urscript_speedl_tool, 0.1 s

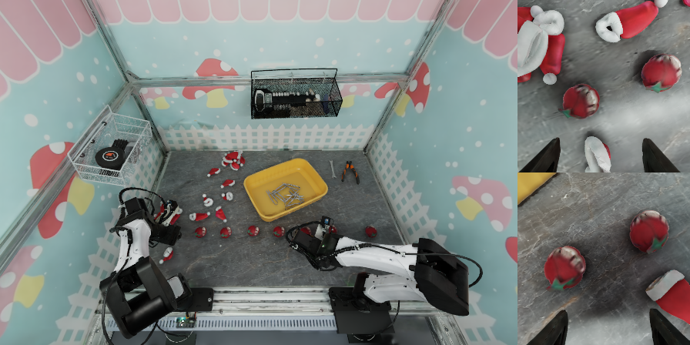R 224 827 305, 19 83 52, 94 -1 -33, 70. L -344 794 333, 10 95 30, 96 -2 -27, 68. Camera 884, 0 78 63, 100 0 0

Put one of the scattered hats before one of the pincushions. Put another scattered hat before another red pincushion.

speedl(in_tool([-0.036, -0.125, -0.032, 0.17, -0.07, -0.26]), a=5) # right
rq_move(78) # right
speedl(in_tool([0.121, 0.013, 0.060, -0.11, 0.18, 0.17]), a=5) # left
rq_move(68) # left
